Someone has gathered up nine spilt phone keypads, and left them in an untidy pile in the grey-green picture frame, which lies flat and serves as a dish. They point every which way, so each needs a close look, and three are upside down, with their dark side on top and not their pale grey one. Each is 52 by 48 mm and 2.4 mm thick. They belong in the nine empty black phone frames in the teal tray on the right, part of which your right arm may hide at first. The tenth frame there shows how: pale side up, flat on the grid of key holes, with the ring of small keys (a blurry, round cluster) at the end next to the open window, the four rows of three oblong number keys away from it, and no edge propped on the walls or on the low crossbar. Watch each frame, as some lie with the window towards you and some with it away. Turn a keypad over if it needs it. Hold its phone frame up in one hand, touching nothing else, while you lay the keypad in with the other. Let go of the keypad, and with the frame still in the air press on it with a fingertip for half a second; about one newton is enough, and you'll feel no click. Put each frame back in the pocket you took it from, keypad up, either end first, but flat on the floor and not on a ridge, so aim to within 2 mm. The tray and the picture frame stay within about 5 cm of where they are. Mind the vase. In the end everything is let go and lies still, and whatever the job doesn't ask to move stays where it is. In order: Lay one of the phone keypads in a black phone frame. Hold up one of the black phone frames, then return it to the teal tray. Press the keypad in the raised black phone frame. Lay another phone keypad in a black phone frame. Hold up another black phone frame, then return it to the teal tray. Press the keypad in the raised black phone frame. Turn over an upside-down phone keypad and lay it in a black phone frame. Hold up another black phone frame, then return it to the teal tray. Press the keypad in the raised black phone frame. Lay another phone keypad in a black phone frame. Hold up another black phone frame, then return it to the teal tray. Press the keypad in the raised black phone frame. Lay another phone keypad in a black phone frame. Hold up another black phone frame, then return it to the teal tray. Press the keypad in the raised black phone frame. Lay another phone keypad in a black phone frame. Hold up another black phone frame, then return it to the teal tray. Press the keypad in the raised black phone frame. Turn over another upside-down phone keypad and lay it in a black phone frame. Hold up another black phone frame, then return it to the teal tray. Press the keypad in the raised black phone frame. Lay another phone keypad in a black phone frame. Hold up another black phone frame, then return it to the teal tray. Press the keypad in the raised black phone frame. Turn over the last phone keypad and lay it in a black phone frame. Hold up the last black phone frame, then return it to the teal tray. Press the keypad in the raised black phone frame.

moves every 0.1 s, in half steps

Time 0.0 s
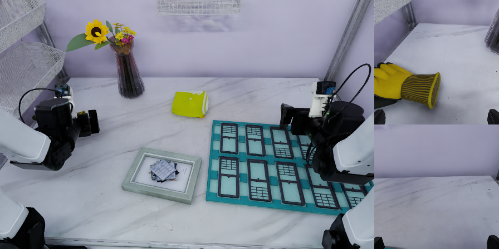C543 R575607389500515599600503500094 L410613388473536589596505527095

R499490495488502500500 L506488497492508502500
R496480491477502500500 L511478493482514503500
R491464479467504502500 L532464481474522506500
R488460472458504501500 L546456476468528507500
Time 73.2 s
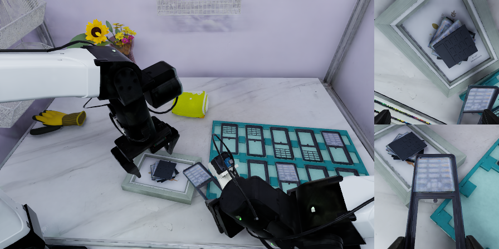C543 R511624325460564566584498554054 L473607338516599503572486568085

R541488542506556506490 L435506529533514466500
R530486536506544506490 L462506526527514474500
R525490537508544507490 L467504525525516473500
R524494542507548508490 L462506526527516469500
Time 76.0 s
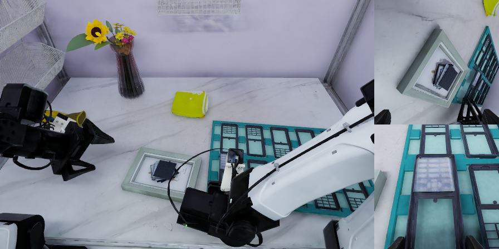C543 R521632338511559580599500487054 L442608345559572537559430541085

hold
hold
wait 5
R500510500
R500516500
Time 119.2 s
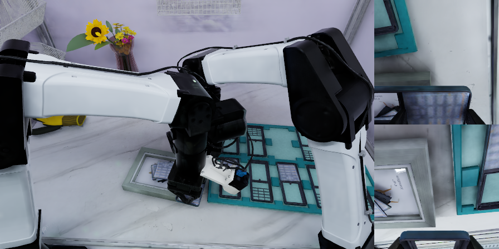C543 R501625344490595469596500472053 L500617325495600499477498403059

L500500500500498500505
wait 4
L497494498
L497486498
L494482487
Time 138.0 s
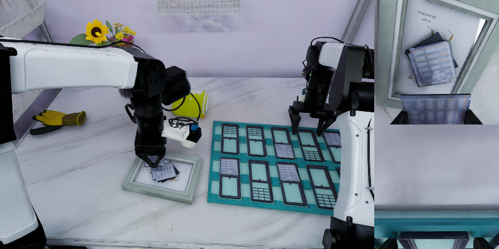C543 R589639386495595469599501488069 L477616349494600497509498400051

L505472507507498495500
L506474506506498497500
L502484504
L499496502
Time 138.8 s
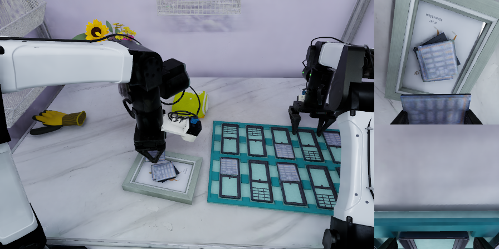C543 R589639385495595469599501488069 L477612350495600500511501401051

hold
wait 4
R500498500500502500479 L516500477498510499500
R500498500500502500479 L531498453498520499500
R500498500500500500480 L546496432497526501500
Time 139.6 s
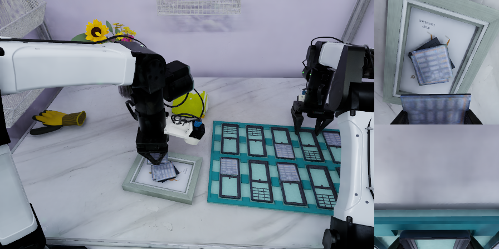C543 R589639385495595469599501488054 L480612347495600501505501400051

R500500500500500500487 L550494420497526501500
R500500500500500500487 L548494421497522501500
R500500500500500500487 L533492443497512501500
R500496500 L534492445497512501500
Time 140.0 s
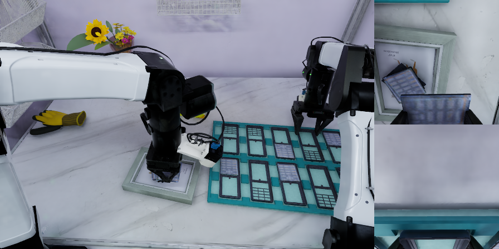C543 R589639385495595469599501488053 L488612335494600501491500400051

R500492500 L542492443498514499500
R500488500 L552494433498516499500
R500492500 L540498447497512501500
R498480499 L534508457495514504500
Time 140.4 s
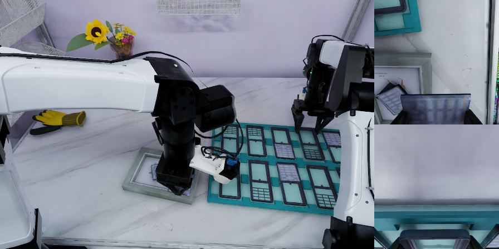C543 R589638386495595469599501488053 L495610325496600502481501402051

R499470497 L532516465494516506500
R501456498505500499490 L527516474495512504500
R500448496508500498490 L518512480496510502500
R477446487508502498490 L506506490496504502500
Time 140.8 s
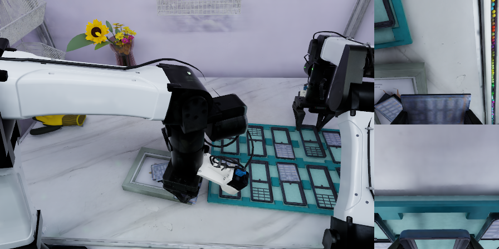C543 R589634386495595470599501487053 L498611322495600502477500403051

R457438478507504500490 L505506496
R435444469505506499490 L505504496
R417458468504504500490 L504506498
R418472469 L502506497
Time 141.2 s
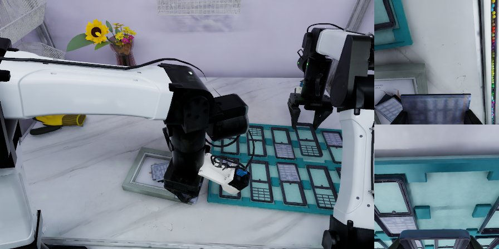C543 R580628380497595468599499487053 L499611322495600501477500403051

R420480475506506501490 L500504496
R422482476508510502490 L501502498
R418482474509510501490
R436482484511510502490
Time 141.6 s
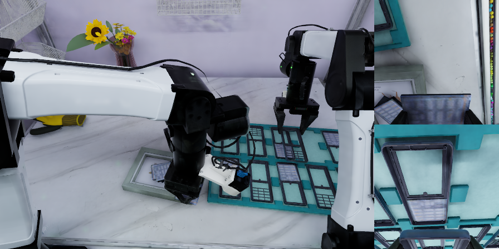C543 R568627375497594467599498486053 L499612322494600500476499403051

R433484484510508503490
R430486481510510503490
R419488472507510504490
R434488478509508505490
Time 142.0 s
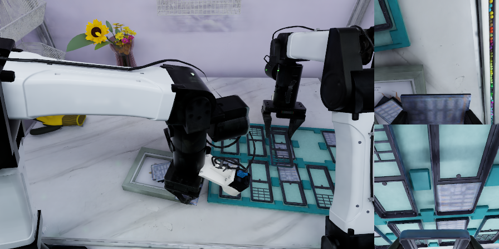C543 R558627370497594467599497484053 L499612322494600500476499403051

R429486480509508505490
R428488477509510505490
R418490469507510504490
R432488477507508504490
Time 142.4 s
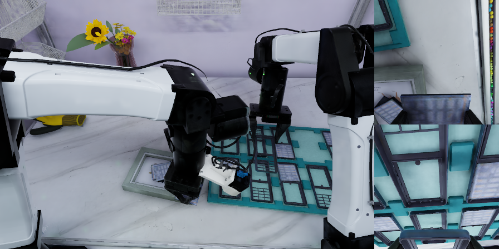C543 R547626366497594467598497482053 L499612322494600500476499403051

R431488476509508505490
R429490475509510505490
R419490468507510504490
R435490477506508506490
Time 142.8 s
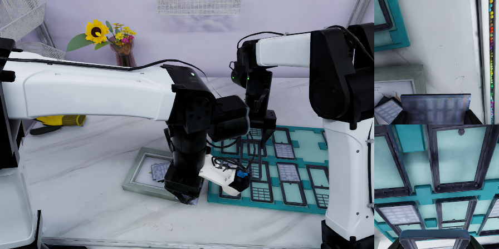C543 R536626361497594467598497481054 L499612322494600500476499403051

R432490475506510506490
R429492471506510506490
R420490466506512506490
R433488473505508507490
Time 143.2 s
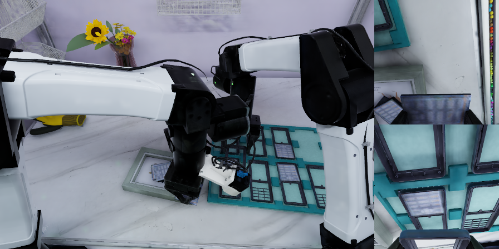C543 R525627357497594467598496479054 L499612322494600500476499403051

R432488470505510507490
R430490469505510507490
R425490466506510506490
R435490469505508507490
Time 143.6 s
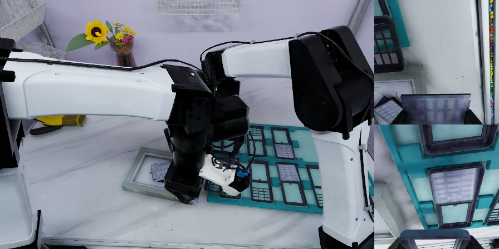C543 R515627352496594467597496478054 L499612322494600500476499403051

R443488474503508506490
R454488480503510506490
R457488482503510506490
R460488486505508507490
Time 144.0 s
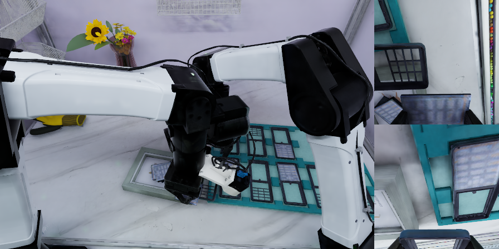C543 R509627348496594467597496475054 L499612322494600500476499403051

R460488489505504507490
R467488493505504507490
R471486495505504507490
R471486495506504510490
